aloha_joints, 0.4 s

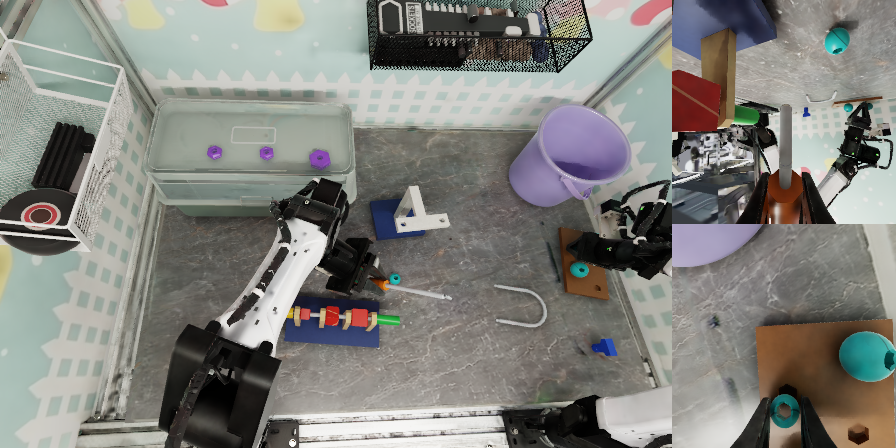R joints -27 106 64 -26 -8 -8, 371 -467 28, 39 -5 -92, -27 -96 -6, 20. L joints -22 107 82 -67 55 -83, 267 51 147, -30 -75 -58, 90 -43 9, 18. Camera 127 179 750, 40 -8 -91, -4 -100 7
[-0.388, 1.866, 1.437, -1.165, 0.952, -1.443, 0.19, -0.465, 1.854, 1.112, -0.453, -0.147, -0.143, 0.21]

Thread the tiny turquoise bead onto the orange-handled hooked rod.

[-0.388, 1.866, 1.437, -1.165, 0.952, -1.443, 0.00, -0.531, 1.719, 1.006, -0.385, -0.371, -0.357, 0.00]
